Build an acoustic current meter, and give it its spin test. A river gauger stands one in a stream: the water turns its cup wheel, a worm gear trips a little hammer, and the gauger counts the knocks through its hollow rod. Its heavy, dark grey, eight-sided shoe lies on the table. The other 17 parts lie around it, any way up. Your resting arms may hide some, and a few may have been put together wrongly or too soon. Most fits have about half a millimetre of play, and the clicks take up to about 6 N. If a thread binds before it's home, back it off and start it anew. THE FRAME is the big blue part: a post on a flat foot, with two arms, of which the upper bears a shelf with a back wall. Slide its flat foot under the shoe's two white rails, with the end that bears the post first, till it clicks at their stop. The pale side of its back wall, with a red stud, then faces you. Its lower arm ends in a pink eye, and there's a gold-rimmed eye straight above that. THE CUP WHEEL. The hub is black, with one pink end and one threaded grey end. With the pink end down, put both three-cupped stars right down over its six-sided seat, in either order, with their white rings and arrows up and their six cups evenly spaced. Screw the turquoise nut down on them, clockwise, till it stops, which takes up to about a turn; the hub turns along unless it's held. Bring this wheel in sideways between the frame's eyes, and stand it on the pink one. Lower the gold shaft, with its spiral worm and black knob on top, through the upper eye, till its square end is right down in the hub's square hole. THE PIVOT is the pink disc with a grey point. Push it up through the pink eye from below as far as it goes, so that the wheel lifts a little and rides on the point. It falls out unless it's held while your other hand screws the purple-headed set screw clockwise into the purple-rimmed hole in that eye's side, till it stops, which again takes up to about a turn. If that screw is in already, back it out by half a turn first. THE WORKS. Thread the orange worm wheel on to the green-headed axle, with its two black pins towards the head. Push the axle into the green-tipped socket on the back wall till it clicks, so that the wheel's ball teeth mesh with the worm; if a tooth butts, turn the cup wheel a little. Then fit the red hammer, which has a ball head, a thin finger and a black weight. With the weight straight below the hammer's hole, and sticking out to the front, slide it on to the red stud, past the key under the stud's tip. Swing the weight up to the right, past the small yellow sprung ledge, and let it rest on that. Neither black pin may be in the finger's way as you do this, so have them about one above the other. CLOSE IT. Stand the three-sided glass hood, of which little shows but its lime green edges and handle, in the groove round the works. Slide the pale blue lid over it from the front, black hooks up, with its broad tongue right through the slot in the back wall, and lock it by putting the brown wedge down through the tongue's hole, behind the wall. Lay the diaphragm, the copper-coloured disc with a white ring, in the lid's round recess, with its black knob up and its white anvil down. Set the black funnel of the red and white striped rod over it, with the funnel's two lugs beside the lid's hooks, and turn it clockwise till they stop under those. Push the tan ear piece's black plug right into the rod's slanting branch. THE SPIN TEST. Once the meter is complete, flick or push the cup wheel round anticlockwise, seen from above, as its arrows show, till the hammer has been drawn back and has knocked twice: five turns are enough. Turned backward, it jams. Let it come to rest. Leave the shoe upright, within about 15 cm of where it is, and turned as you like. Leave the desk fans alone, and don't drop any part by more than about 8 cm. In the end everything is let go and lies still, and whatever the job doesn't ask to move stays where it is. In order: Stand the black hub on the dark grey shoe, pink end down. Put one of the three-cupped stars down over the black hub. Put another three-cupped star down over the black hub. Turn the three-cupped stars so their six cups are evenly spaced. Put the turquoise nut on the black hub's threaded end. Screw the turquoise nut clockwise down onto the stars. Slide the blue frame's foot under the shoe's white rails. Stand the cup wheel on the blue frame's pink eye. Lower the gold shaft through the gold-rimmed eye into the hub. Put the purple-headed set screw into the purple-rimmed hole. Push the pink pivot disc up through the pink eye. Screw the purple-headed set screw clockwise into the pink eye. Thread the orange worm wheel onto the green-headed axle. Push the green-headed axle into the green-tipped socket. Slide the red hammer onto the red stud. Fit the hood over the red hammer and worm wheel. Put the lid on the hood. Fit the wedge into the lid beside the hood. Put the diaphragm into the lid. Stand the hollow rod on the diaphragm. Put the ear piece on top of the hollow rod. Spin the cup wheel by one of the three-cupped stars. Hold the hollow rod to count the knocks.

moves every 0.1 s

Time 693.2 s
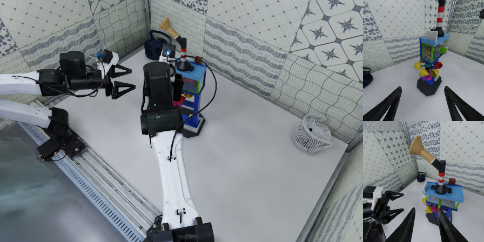C552 R491619394504528596598516491039 L462651417594518529529500404080

R523510527480522496500
R529513520483519495500
R527515516485516495500
R522514513486513496500
R520511514488512497500
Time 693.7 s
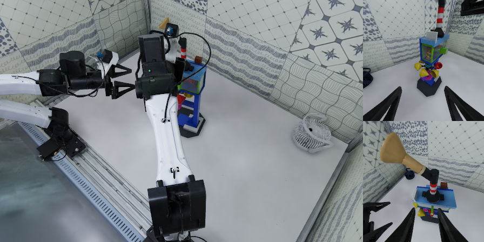C552 R497618404522542588596508472039 L462651417594517529529500404080

R518511512490510497500
R514512508491509498500
R512508511492508498500
R511502515494507498500
R509504512495506499500
